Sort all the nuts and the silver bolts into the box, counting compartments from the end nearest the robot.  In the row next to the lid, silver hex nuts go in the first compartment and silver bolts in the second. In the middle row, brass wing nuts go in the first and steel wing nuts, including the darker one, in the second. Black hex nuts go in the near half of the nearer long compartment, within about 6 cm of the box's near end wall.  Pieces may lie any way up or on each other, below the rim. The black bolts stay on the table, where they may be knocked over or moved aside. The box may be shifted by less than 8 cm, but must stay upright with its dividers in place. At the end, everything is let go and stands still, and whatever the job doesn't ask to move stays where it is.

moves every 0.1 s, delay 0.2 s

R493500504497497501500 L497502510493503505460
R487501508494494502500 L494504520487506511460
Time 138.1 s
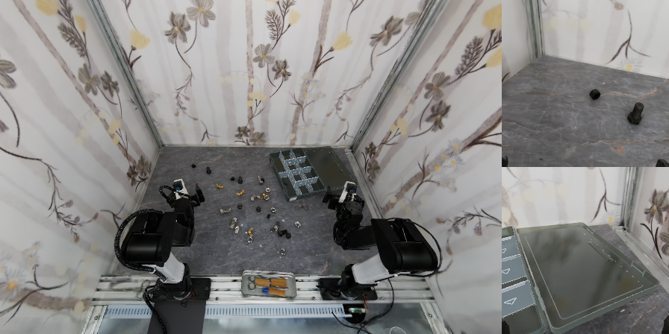C551 R603692375525517595597501474096 L429692379479516596597491523096

R472496512489489504500 L488505538476514518460
R457489515485483507500 L488506549468521523468
R448486506480480509500 L489513553460530522478
R448492494474480510500 L493526549453536519493
R450498474469480509500 L496543543449541512500
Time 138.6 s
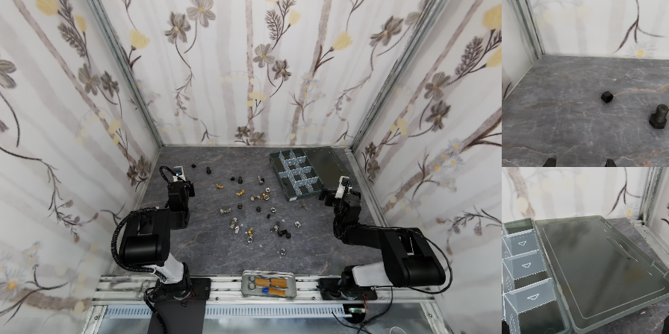C551 R594687380512526596599503487096 L422688397483533593598515512026

R452500460466480509500 L498550536448545507500
R457497441465481509500 L501547530454547499500
R461492428465482509500 L503539526461548493500
R469492416466484508500 L508532512471541490500
R475493410466485507500 L513525499478534488500
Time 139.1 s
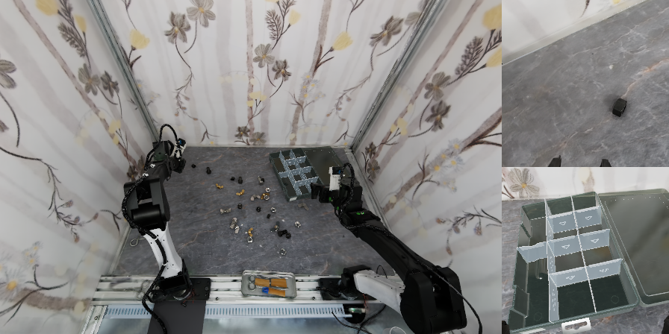C551 R575677369485553584599513509096 L413697426513573567588523458025

R484500422471489506500 L519518482484523489500
R490505437476492504500 L519509480489515491500
R495509459482495503500 L517504480492509492500
R496507475488497502500 L512499488496506494500
R497501487494498502500 L508497494498504495500
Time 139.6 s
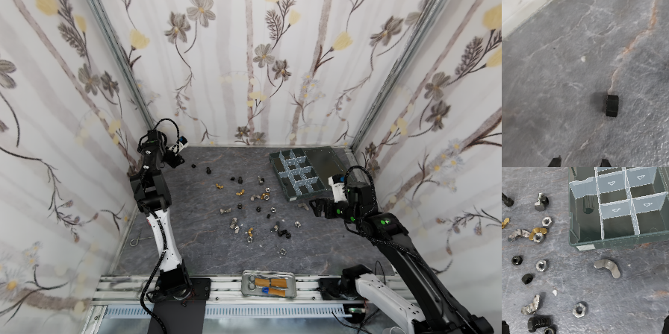C551 R568673347472570565596522518096 L414703428532582548575509435025

R497496493497499502500 L507498496499503495500
R496494495 L505498498499502496500
R496493496 L503501498499501497500
R496494498 L501503499
R498497498 L500503499
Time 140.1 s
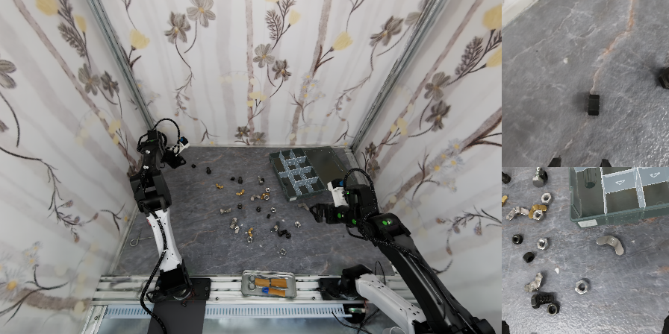C551 R568675342471575559596524517096 L416702426537581545573505432025

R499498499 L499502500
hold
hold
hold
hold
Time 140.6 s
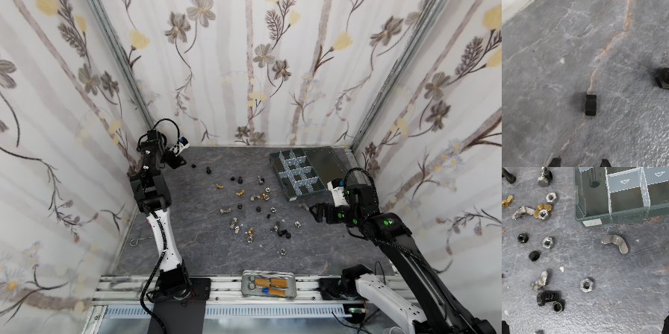C551 R567674342469575558595526517096 L416703426538581544573503431025

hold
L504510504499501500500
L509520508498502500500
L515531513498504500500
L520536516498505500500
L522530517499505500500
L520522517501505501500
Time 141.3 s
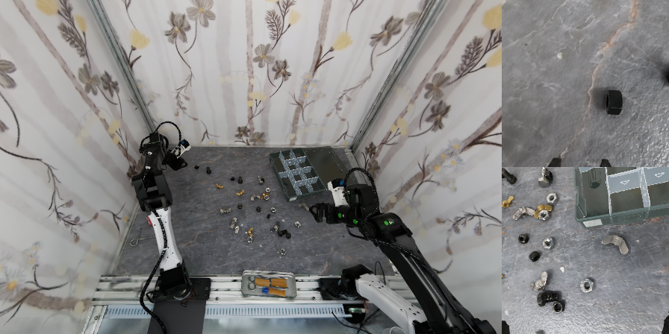C551 R567674342469575559595526517096 L417710427539582541572500431025

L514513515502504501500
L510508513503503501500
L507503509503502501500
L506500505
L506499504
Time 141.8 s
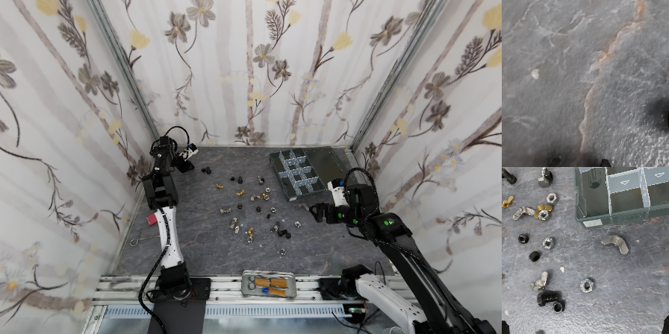C551 R567674342469575559595526517096 L423720432541583538569499427025

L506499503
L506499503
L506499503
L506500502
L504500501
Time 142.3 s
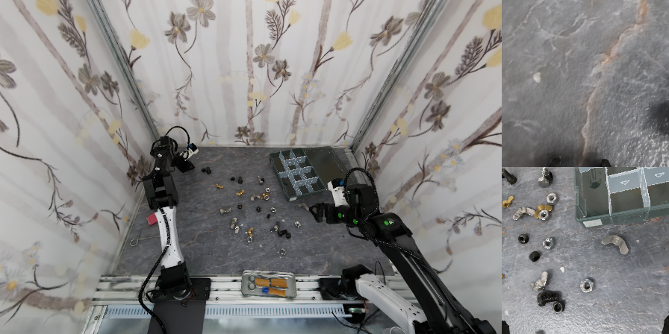C551 R567674342469575559595526517096 L423720433541582539568500427025

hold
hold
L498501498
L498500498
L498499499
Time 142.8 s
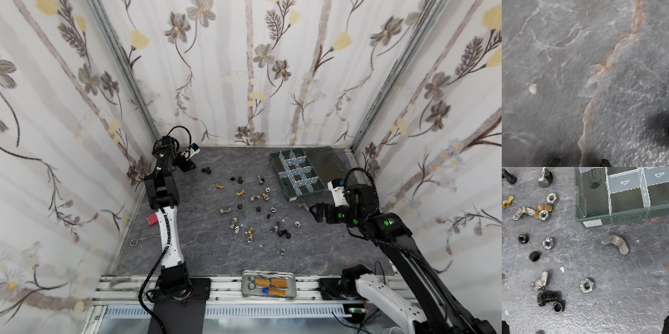C551 R567674342469575559595526517096 L425720433542582539568501426025

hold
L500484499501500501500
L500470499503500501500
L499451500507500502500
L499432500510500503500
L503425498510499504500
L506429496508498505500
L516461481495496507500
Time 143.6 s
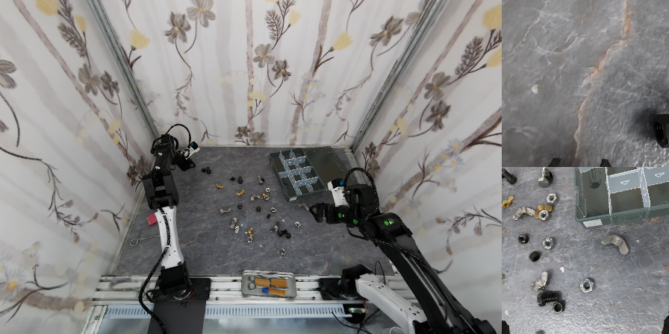C551 R567674342469575559595526517096 L425710433541581543567505426025

L525492469482494508500
L527511465478493509500
L522514467478493509500
L506506476486493507500
L496494487493493505500
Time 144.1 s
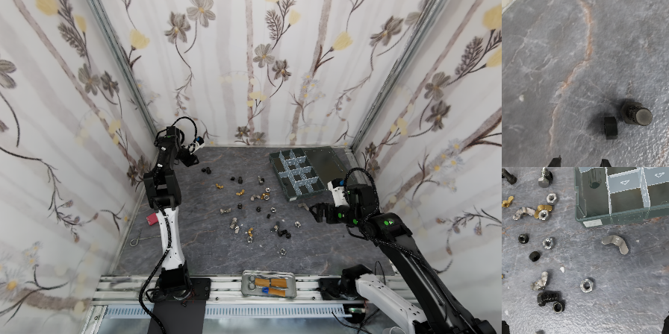C551 R567674342469575559595526517096 L436706424535589531567500425025

L489490494497493504500
L490489496499494503500
L491488497500495503500
L491488498500496503500
L493487499501497502500
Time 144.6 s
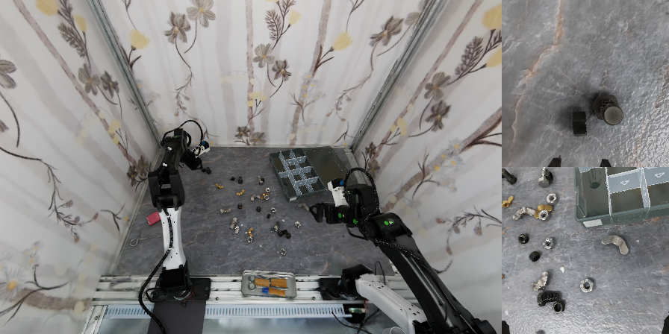C551 R567674342469575559595526517096 L437708422531591526569497427025

L495487500501498502500
L498489501
L499492502
L500496503
L501498503
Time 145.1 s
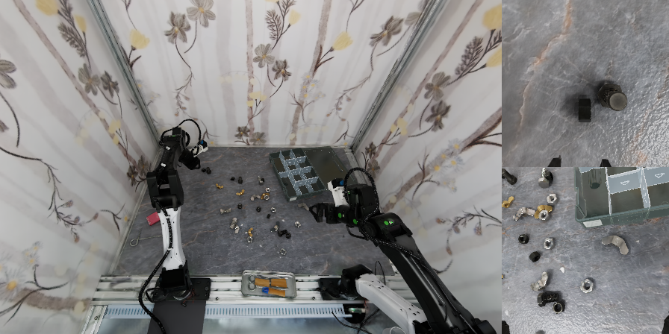C551 R567674342469575559595526517096 L434706421528592526571498430025

L501500502
L501502501
L501502500
L501502500
L501502500
L501502500
L501502500
L501502500
L501502500
L505514503499501499500
L508526506497502499500
L510536508496502499500
L512545509495503499500
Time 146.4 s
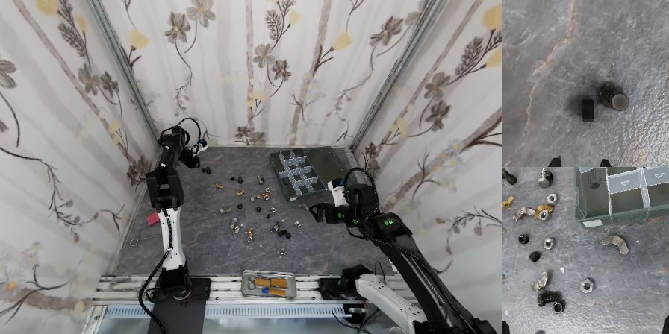C551 R567674342469575559595526517096 L434704421528592528571500430025

L513547505494503499500
L511541505495502499500
L507528504497501499500
L503518504
L502514502
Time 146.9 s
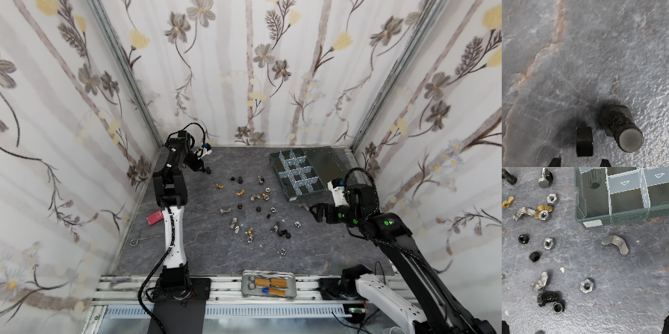C551 R567674342469575559595526517096 L438715424529593523569497428025

L502514501
L502517499
L502517499
L502516499
L502512499
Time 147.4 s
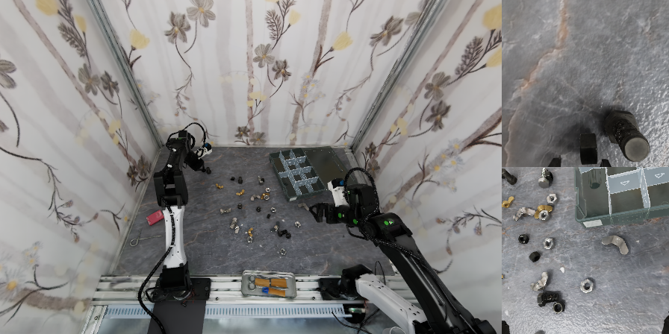C551 R567674342469575559595526517096 L438715425529593524569497428025

L502505499
L502499500
L502498500
L502498499
L501498499
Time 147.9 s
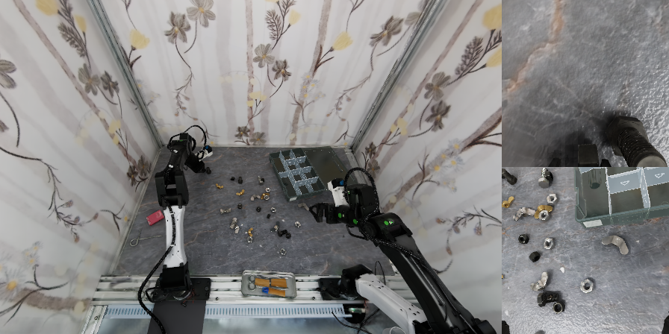C551 R567674342469575559595526517096 L438719425529593522569496428025

L501498499
L501498499
L501498499
L501498499
L501498499
L501499499
L500499499500500500475
L500499499500500500475
L500499499500500500490
L500499499500500500489
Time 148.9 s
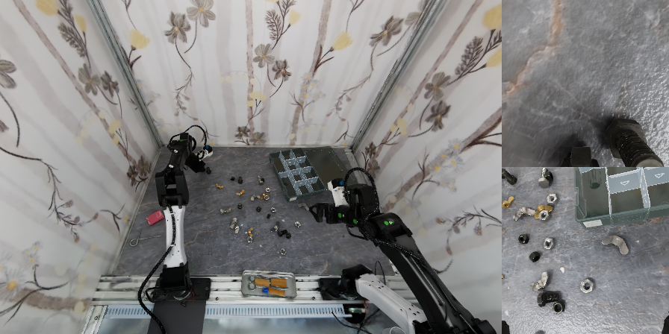C551 R567674342469575559595526517096 L438719425529593522569495428011

L500499499500500500489
hold
hold
hold
hold
hold
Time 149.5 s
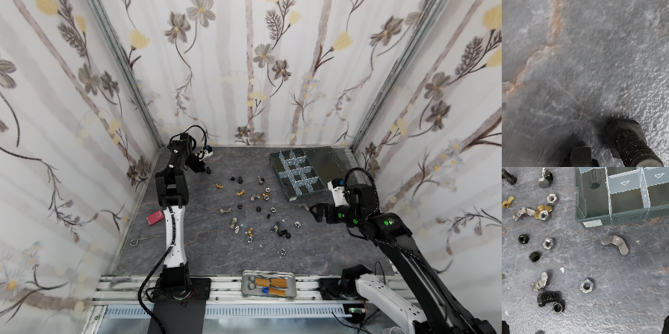C551 R567674342469575559595526517096 L438719425529593522569496428011

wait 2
L500485500502500500490
L500471500504500501490
L501452500508500501490
L502435504512501502490
L516438501512502502490
L530450498510504502490
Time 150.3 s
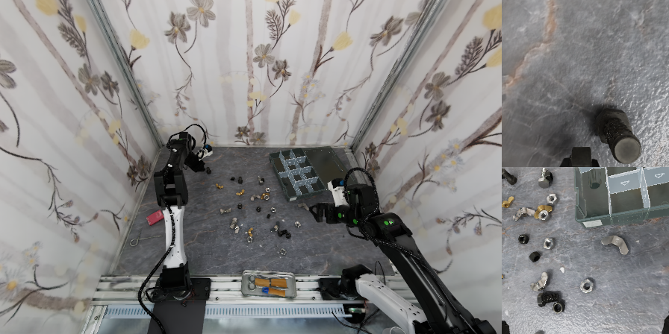C551 R567674342469575559595526517096 L439711423529593524569497428011

L553472490505507503490
L568486488503508504490
L575493486503509505490
L574491487505508506490
L570486490509507505490
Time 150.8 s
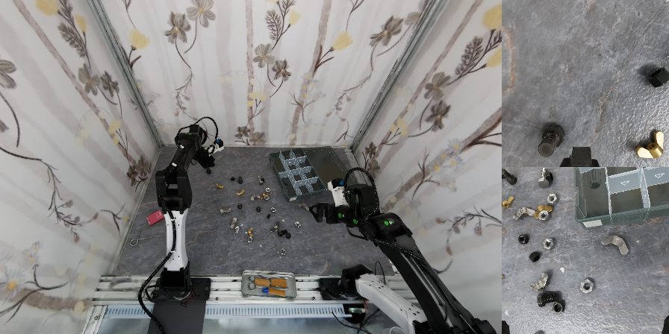C551 R567674342469575559595526517096 L458700416531592523561499421011

L567482493511506505490
L568482493513506503490
L570483494513506503490
L571485493514505501490
L572485495514505500490
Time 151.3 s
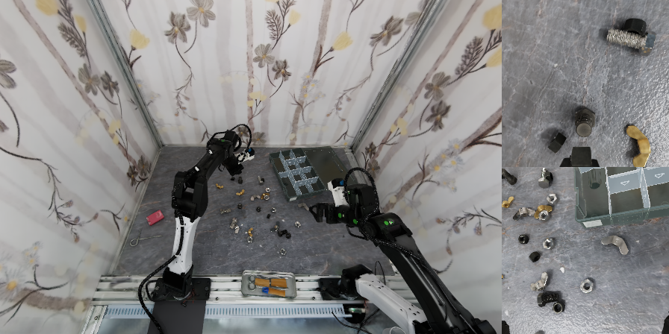C551 R567674342469575559595526517096 L491699404531593520547503412011

L572485495515504499490
L574485496516504497490
L577488499516503496490
L580491501516502494490
L576500505515501494490
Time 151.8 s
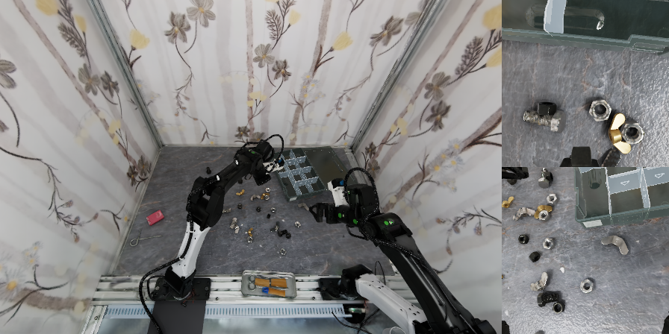C551 R567674342469575559595526517096 L522697391534591523534511407011

L570510504513500495490
L552512508511498496490
L539508513510497496490
L523500518509496496490
L513495523509495496490
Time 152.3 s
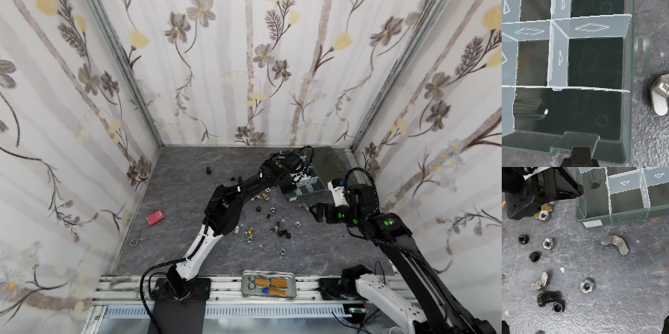C551 R567674342469575559595526517096 L550699382541587528527518405011

L507495523508496496490
L506497521507496497490
L506497520507497497490
L506498520507497497490
L504498517506497498490
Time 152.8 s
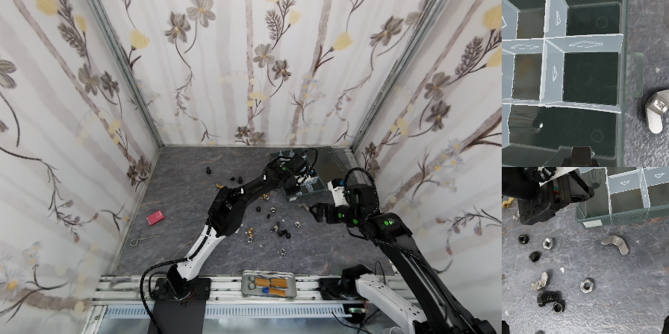C551 R567674342469575559595526517096 L553699382542585531528520406011

L502500513504498499490
L500500508
L500499503
hold
hold
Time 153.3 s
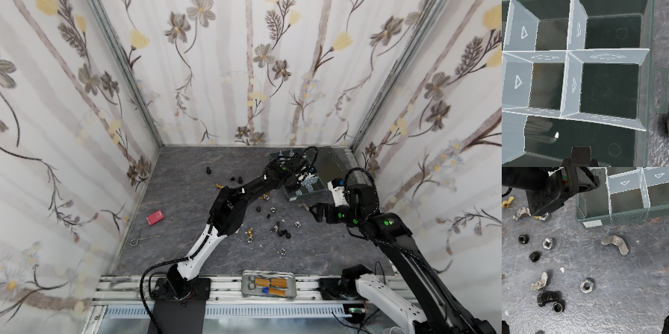C551 R567674342469575559595526517096 L554699387543583536531524408011

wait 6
L503502497
L506504496
L505510496498501501490
L504516498
L503529497496500503490
L502537496495500505490
L502537496495500504490
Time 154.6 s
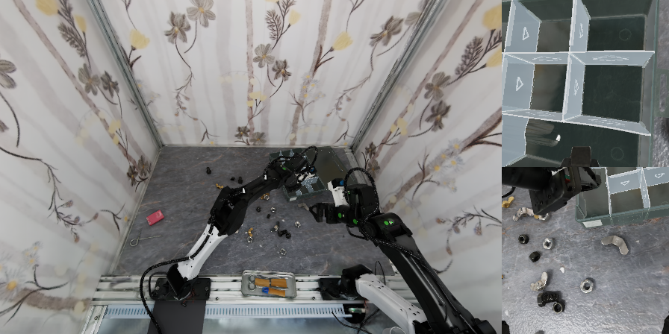C551 R567674342469575559595526517096 L555700388542583536531525408011

L502532496496501504490
L502518496497501502490
L503508497
L503502497499500500514
L503501496499501500508
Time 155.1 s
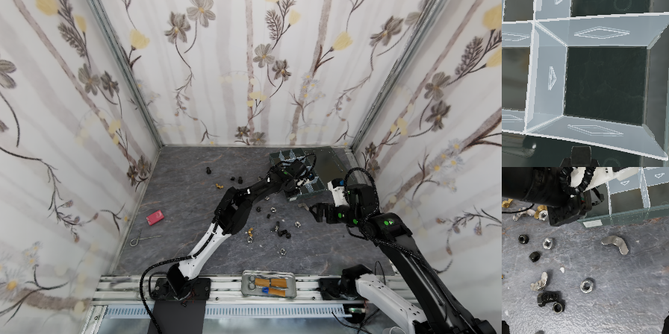C551 R567674342469575559595526517096 L554712387538587533530522407011

L502503496499501500506
L501504496
L501504496
L501504496
L500504496
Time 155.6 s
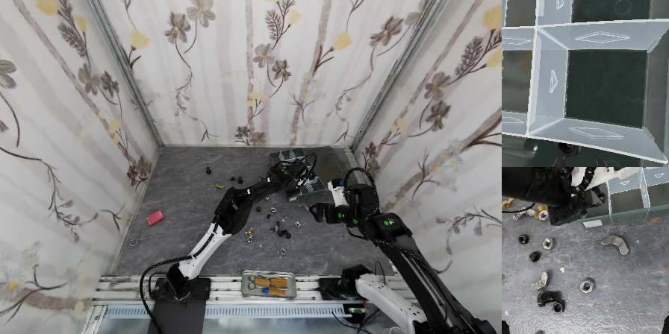C551 R567674342469575559595526517096 L555711387539586533530522407020

L500504497
L499504498
L499502499
L499502499
hold
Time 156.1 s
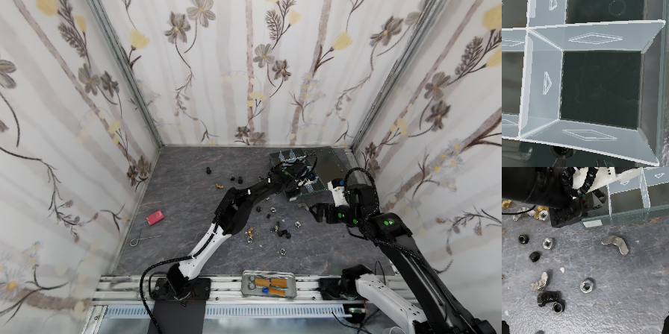C551 R567674342469575559595526517096 L555712387539586532529521407020

hold
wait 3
L500483501502499498500
L500468501503499496500
L499449501506500494509
L498429502508500492509
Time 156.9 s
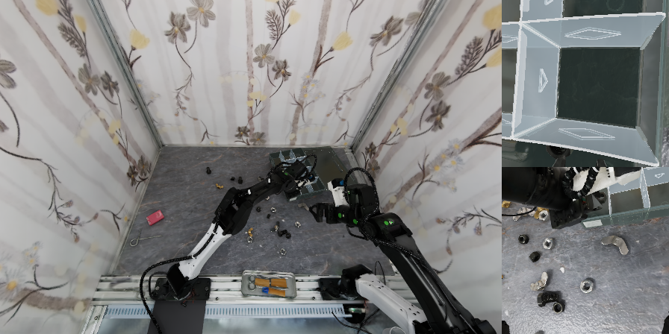C551 R567674342469575559595526517096 L555713386538587531529521407020

L484428507508502495506
L470437511506504499500
L442462515502507507500
L418485521497509514500
L404499522494511517500
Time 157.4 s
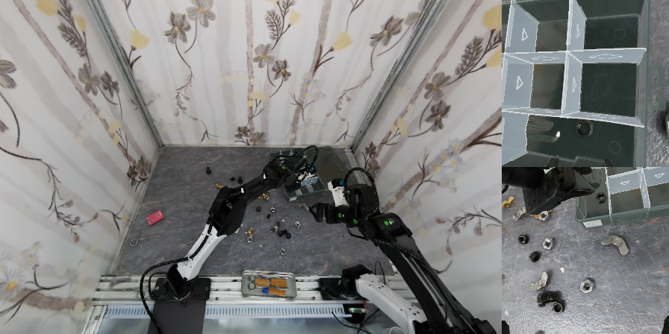C551 R567674342469575559595526517096 L552696387543583535528525407028

L403502520494513517500
L407503513493514514500
L412500509493516511500
L415499508493516508500
L415500509493516506500
